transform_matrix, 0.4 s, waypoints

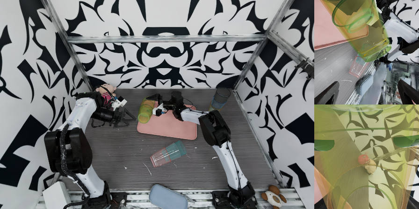R 487 110 126, 8 100 -5, 43 1 90, 79. L 314 194 208, -1 -87 -49, -21 -48 85, 90. Camera -52 64 802, 62 -1 -78, -1 -100 0
right matrix: -0.897 0.433 0.084 0.487 0.097 0.009 0.995 0.110 0.430 0.901 -0.050 0.126; gripper: 0.079
left matrix: 0.979 -0.205 -0.012 0.314 -0.111 -0.479 -0.871 0.194 0.173 0.853 -0.492 0.208; gripper: 0.090

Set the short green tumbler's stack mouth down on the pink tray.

right matrix: -0.639 0.753 0.154 0.513 0.142 -0.081 0.987 0.086 0.756 0.653 -0.055 0.124; gripper: 0.038
left matrix: 0.942 -0.293 -0.165 0.276 -0.323 -0.656 -0.682 0.168 0.091 0.696 -0.712 0.182
